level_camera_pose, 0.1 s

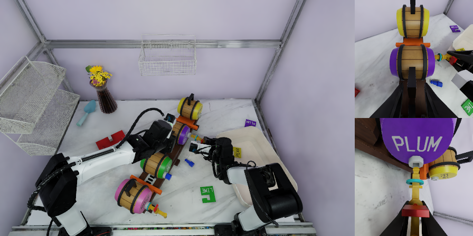R 135 789 511, -30 41 86, 24 -84 49, 19. L -34 718 482, 34 67 66, 89 0 -45, 40. Camera 884, 0 77 64, 100 0 0
R534697378470541586524416549019 L491679371534567566589500455040

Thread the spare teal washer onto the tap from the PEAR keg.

R534697378469541586524416549000 L491680370533567566589500455040
